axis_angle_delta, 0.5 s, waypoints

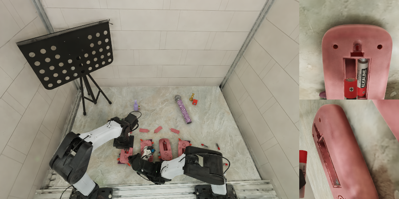R 179 127 32, 56 61 -56, -39 -41 -83, 0. L 229 156 62, -1 0 -100, -7 -100 0, 9. Camera -106 53 902, 63 -4 -78, -3 -100 3

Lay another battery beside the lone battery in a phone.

right position: -0.1 -0.3 -0.6; rotation: -0.95 0.33 -0.01 1.7
left position: -0.4 0.1 -1.8; rotation: -0.78 0.63 0.02 0.9; gripper: 0.0
